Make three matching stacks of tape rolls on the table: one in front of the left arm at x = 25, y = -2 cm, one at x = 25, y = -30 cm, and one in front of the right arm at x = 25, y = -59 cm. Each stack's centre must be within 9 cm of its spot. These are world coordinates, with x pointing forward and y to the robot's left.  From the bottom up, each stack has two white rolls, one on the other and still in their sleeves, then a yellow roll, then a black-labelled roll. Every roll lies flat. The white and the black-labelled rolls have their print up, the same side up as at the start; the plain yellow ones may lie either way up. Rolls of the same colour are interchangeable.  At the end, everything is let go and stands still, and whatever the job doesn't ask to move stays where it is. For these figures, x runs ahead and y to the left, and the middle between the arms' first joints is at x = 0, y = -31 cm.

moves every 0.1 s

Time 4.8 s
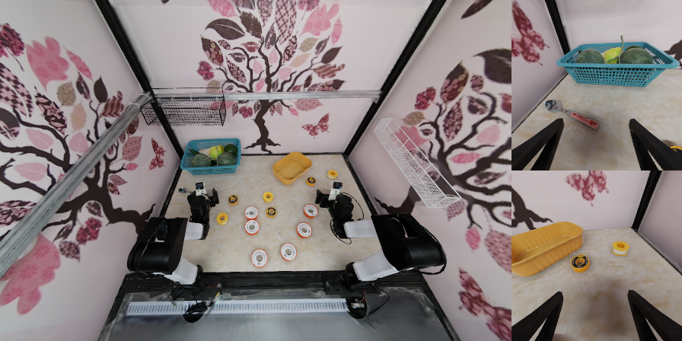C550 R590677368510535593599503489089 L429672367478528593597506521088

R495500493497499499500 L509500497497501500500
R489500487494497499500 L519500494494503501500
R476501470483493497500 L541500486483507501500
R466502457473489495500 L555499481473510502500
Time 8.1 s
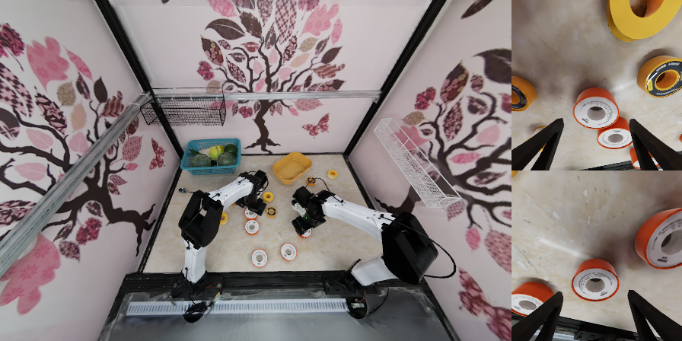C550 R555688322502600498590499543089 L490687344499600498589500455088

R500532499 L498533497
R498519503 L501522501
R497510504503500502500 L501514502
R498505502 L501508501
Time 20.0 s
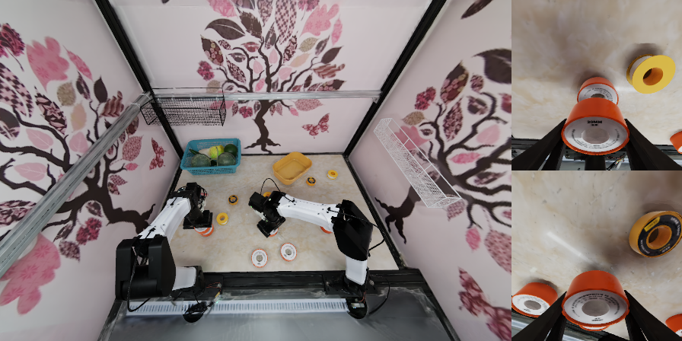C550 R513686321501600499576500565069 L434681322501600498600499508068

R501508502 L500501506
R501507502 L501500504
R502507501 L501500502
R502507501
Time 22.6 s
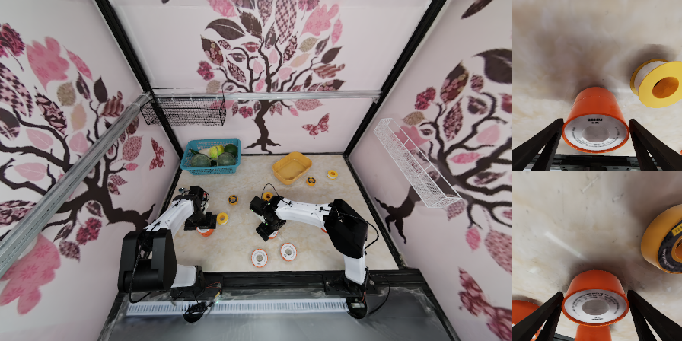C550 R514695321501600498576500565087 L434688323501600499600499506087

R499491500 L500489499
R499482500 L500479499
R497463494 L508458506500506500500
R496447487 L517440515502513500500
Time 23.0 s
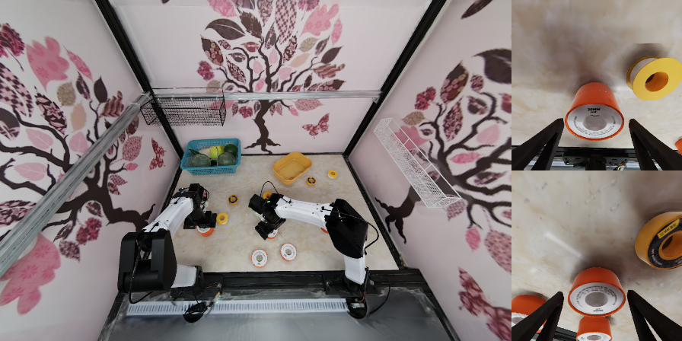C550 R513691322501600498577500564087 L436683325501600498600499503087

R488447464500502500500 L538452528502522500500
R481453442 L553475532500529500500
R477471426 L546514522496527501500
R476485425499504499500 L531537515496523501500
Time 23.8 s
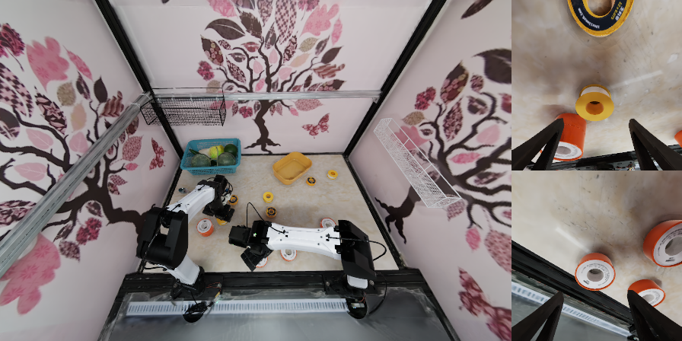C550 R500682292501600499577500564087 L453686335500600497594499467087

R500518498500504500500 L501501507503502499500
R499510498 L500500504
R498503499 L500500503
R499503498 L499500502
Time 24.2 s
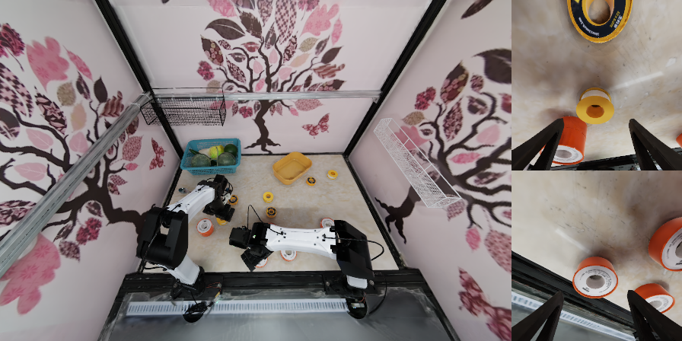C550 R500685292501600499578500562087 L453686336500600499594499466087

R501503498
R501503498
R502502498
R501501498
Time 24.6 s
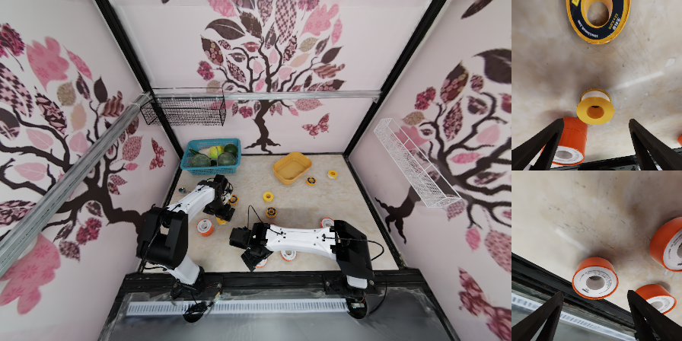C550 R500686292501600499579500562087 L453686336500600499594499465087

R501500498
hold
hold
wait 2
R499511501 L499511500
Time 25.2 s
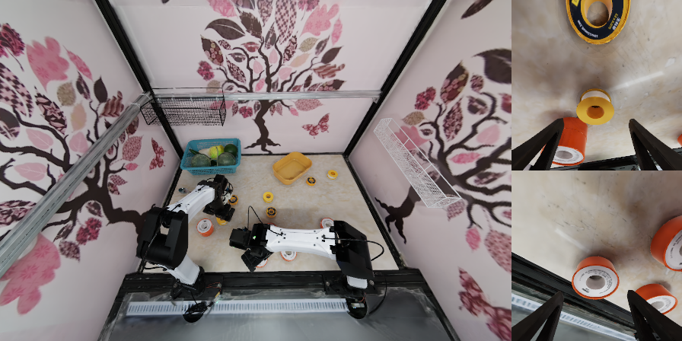C550 R500686291501600499578500562087 L453686336500600499594499465087

R499522501 L498522501
R499526501 L499527501
R497526502 L500525503
R495516502 L500514506
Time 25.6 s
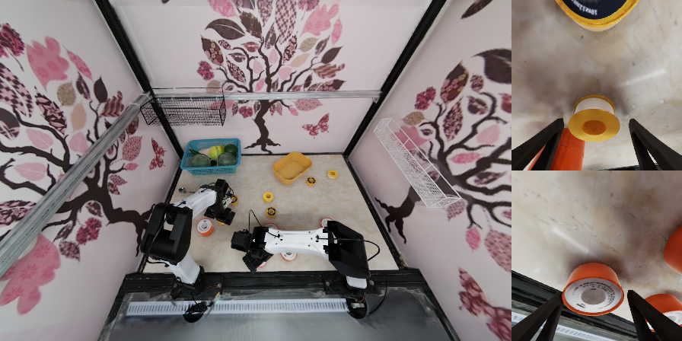C550 R501693291502600499578499562087 L453694335500600497594499465087

R495508502 L501506507
R496503502 L500501506
R498503501 L500501504
R499502501 L500501502
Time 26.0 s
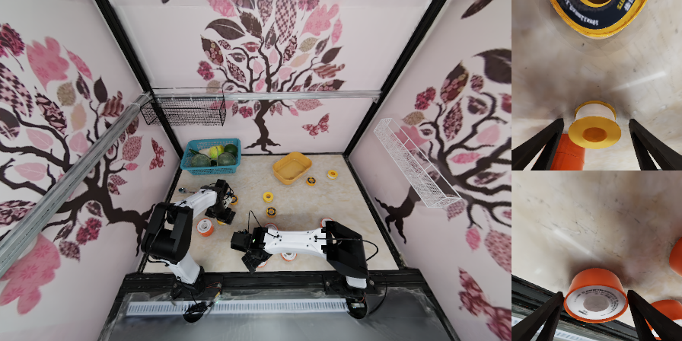C550 R500694291501600499579500562087 L453694336500600499594499465087

R500502501
R501502501500500499474 L499501501500500500461
R501502501500500499474 L499500501500500501461
R500502501500500499486 L499500500500500500479
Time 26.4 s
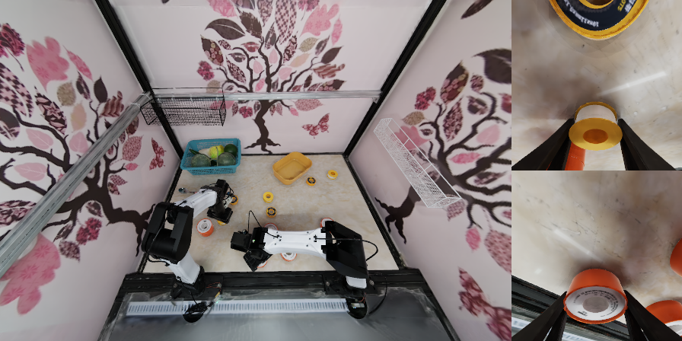C550 R500694291501600499579500562070 L453695336500600499594499465057

R500501501500500499493 L500500500500500500492
R500501501500500499493 L500500500500500500492
R501501501500500499493 L500500500500500500492
R501493501 L500491500
R501485501 L500483500
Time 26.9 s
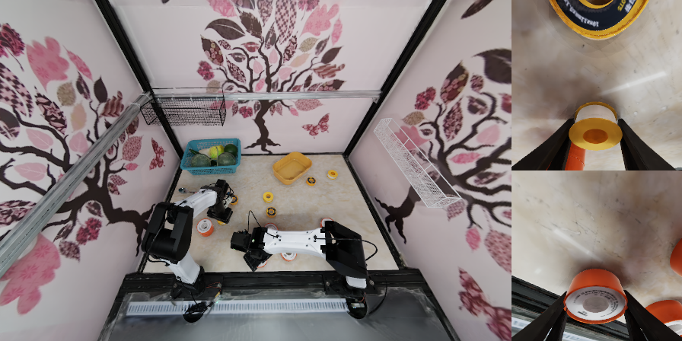C550 R500694291501600499578500562069 L453694336500600498594499465057

R503465506 L499462500500496500490
R505446511 L498442501501493500490
R515443531501499501490 L488427493502485500490
R527446549501498502490 L478422481501478500490
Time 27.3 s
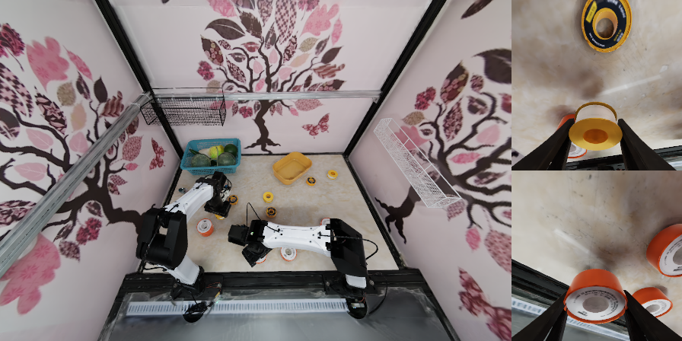C550 R500685296502600498579499561069 L451680338501600501596500472057

R539460562501497501490 L461442462498474500490
R540471566501495501504 L451462451496473500490
R531485553501492502500 L458493455495478500490
R523493542501491503500 L470516463495483500490
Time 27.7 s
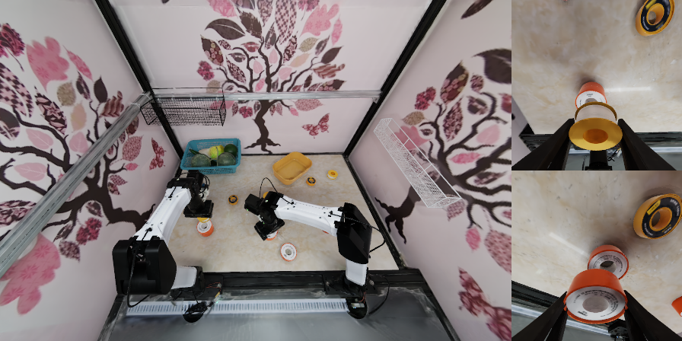C550 R512680317503600497581499559069 L436669327501600501600499499057

R512500524502492503500 L488524479496491500490
R503505510502493503500 L496520493500495500490
R499505502502494502500 L500507504504497500490
R498501501502496502500 L500502505504498500490
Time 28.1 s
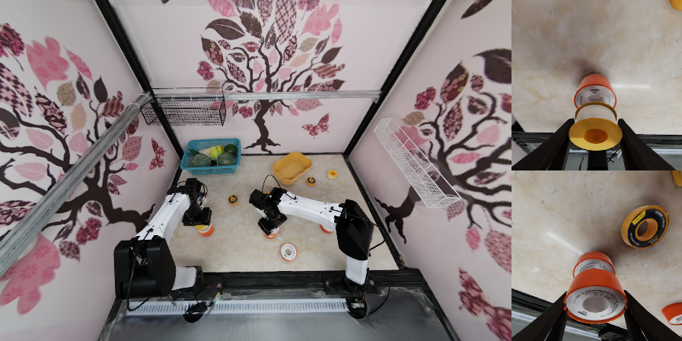C550 R515682321503600497578500562069 L435676323501600496600499503057

R497497502502497502500 L500498504503498500490
R498497501501498502500 L500498501502498500490
R499497500
R499497500
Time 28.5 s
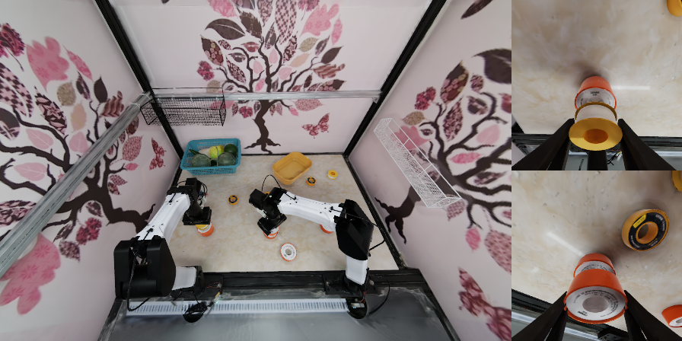C550 R514683321502600498578500563069 L435676324501600498600499504057

R499497500
R500496500
R500496500 L500498500
R500496500
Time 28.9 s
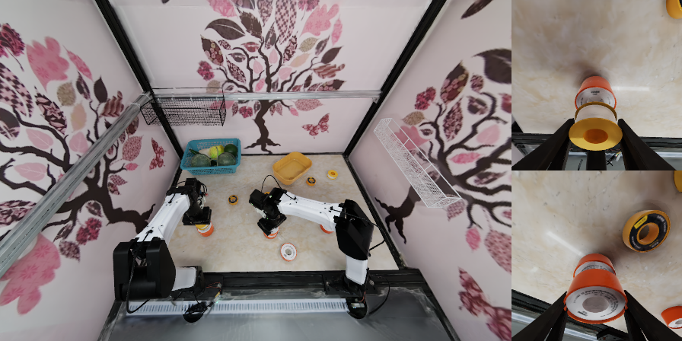C550 R514683321502600498577500564069 L435675324501600498600499505057

R500496500
R499496500
R499496500
R499503499 L500508501
R499510499 L500517501
R499514499 L500520501
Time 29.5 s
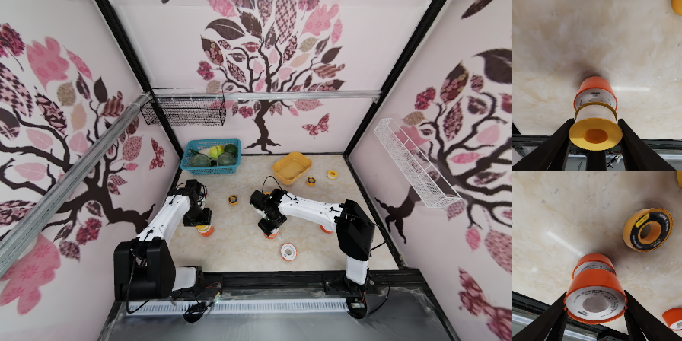C550 R515684321502600498577500564069 L435678323501600498600499505057

R498515500 L500518503
R496510501 L500511505
R496507500 L500507505
R497505500 L500505503
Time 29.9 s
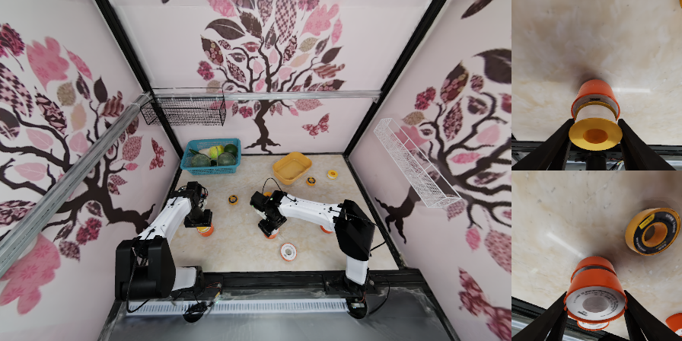C550 R514686321500600499577500564069 L434681324501600500600499505057

R498505499 L500505502
R499505499 L500504501
R499505499 L500504500
R500505498500500499520 L500502500500500500532
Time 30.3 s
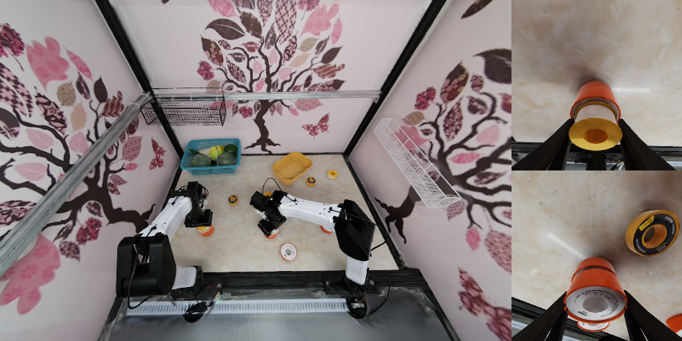C550 R514686321500600499577500564072 L434682324501600499600499505062

R500505498500500499520 L500500500500500500532
R500505498499500499513 L500500500500500500521
R500503500
R500503501
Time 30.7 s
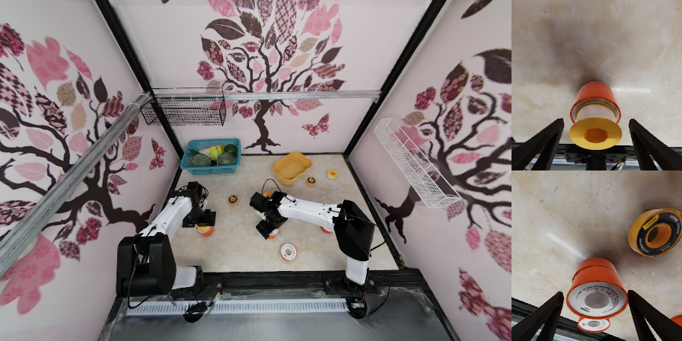C550 R514687321500600499577500564087 L434682324501600499600499505087

R500502501
R500490501 L500491500
R500478501 L500483500
R511467487500490500500 L504464505500501500500
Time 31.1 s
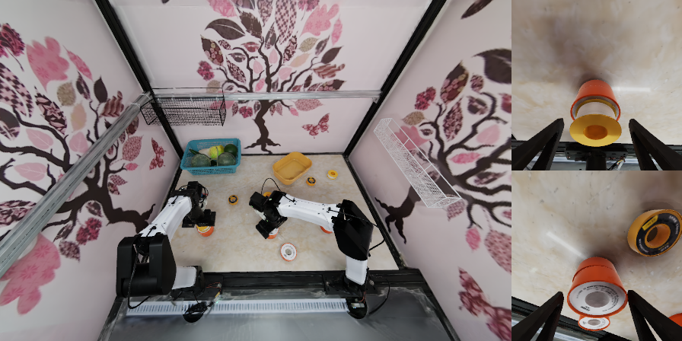C550 R514686321501600499576500565087 L434680324501600498600499505087

R523460472500479500500 L508448512501502500500
R541468450500463500500 L523451530501504500500
R551477435500451500500 L536465540498506500500
R548500441500452500500 L545486547495507500500
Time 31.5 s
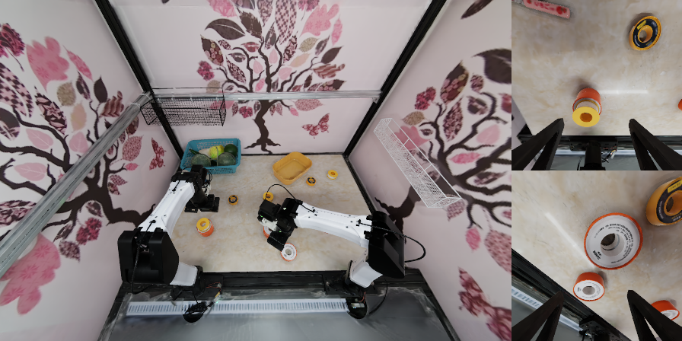C550 R526678306502600498552501586087 L442666337501600502600499499087

R536517455500457500500 L546497550495506501500
R517524479501470501500 L545502553497505500500
R503523494502480503500 L545505555499506500500
R493511503503489505500 L541518551499505500500
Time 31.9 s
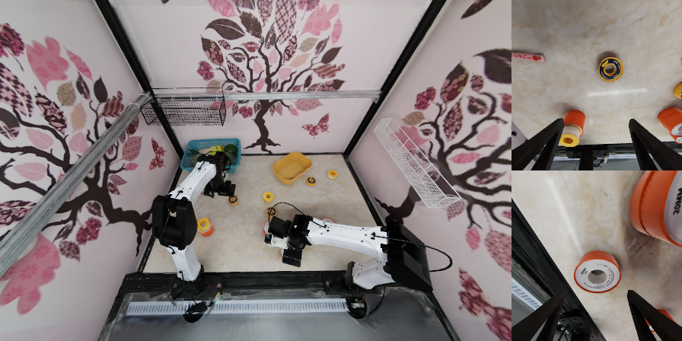C550 R534685296505600497525502597087 L457668356500600500600500491087

R492504504503493505500 L538531545499505500500
R495500503502496503500 L525540528499504500500
R499500501501497501500 L516543519500504500500
L508532511502502500500
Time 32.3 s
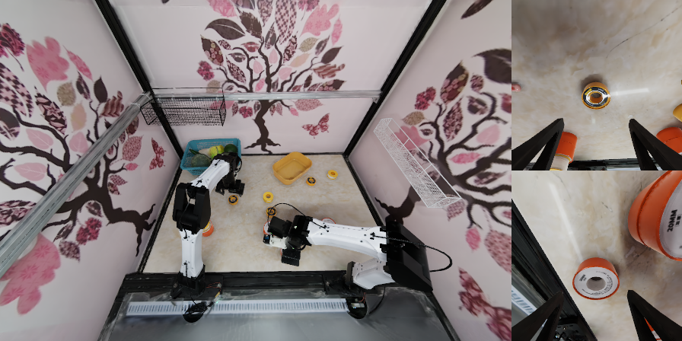C550 R532686297501600499523501597087 L464681364500600497599500487087

L506526507502502500500
L504516505
L504510504
L504506503
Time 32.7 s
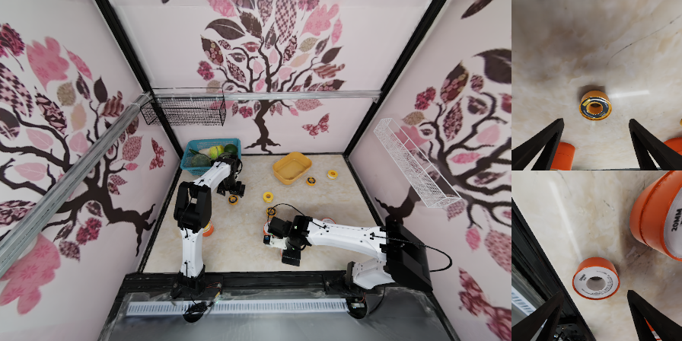C550 R533686297502600499521501598087 L465685366500600499599500487087

L504505501
L503505499
L503505499
L503504499
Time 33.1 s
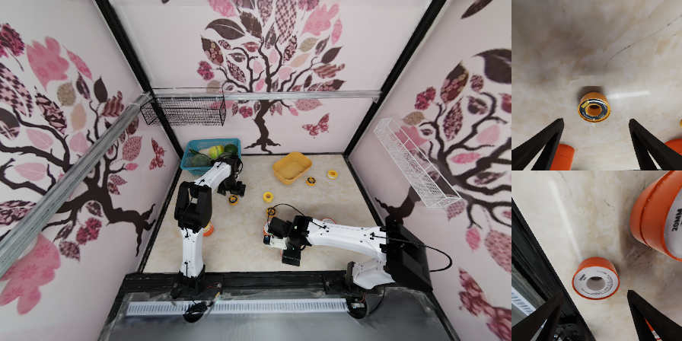C550 R533686297502600499521501598087 L465685366500600499599500486087

L501503499
hold
hold
hold
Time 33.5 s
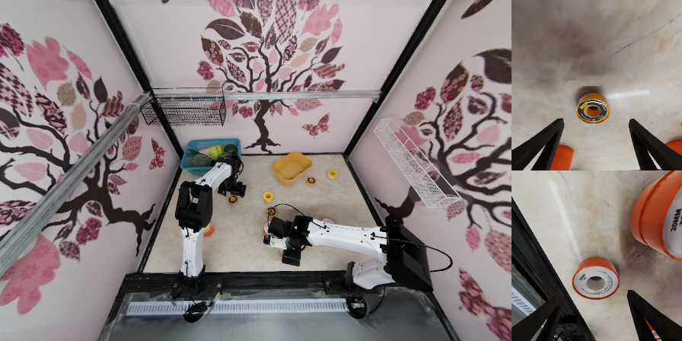C550 R533686297502600499521501598087 L466686366500600498599500486087

hold
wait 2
L496502498
L494504496
R499511500 L494513496
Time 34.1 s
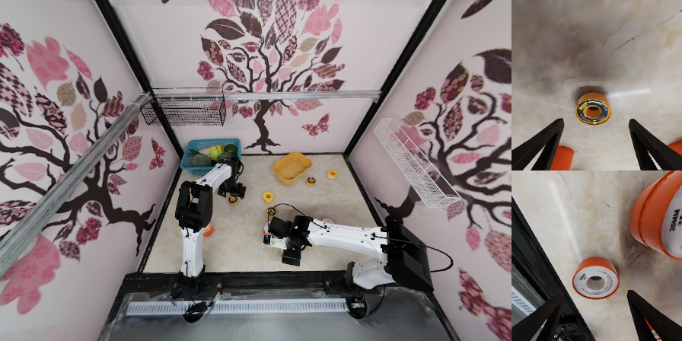C550 R533686297501600499521501598087 L465688364499600496599500485087

R499522501 L496518499
R499527501 L497517503503500499500
R497527502 L499515506504500499500
R495518503 L499508508504499499500
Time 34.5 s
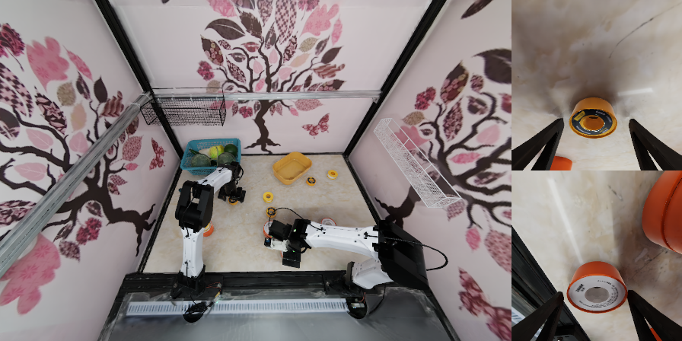C550 R534693297502600499521501598087 L465694363499600496599500484087

R494510503 L499504507503499499500
R495505503 L499501505
R497505502 L498501503
R499505501 L498501502
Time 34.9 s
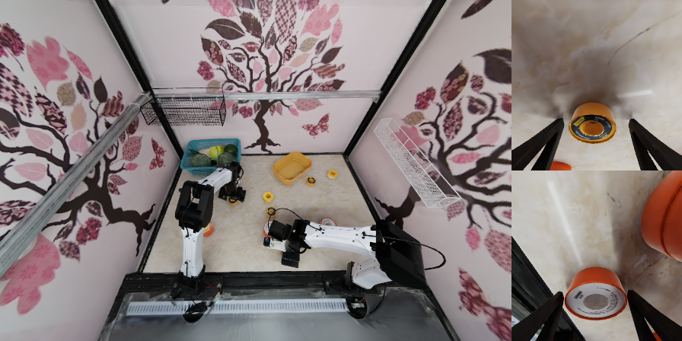C550 R533693297501600500521500598087 L465695364500600499599500484087

R499505501 L497501501
R500504501499500499474 L498501501500499500460
R500503500500500500474 L499501500500499500460
R499501501500500500486 L500501500500500500477
